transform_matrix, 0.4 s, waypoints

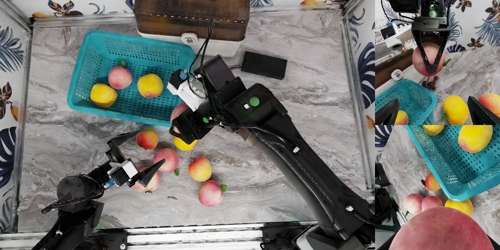R 333 13 198, 0 58 -81, 61 -65 -46, 78. L 274 101 193, 51 -86 1, -81 -49 -32, 92. Camera 218 -2 787, 18 1 -98, -4 -100 -2
right matrix: 0.794 0.608 -0.003 0.333 0.497 -0.646 0.580 0.013 0.350 -0.462 -0.815 0.198; gripper: 0.078
left matrix: -0.284 -0.812 0.511 0.274 -0.158 -0.486 -0.860 0.101 0.946 -0.325 0.010 0.193; gripper: 0.092

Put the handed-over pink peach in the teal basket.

right matrix: 0.817 0.574 -0.048 0.328 0.494 -0.655 0.572 0.008 0.298 -0.491 -0.819 0.191; gripper: 0.037
left matrix: -0.273 -0.812 0.517 0.328 -0.169 -0.488 -0.856 0.025 0.947 -0.321 -0.004 0.208; gripper: 0.093
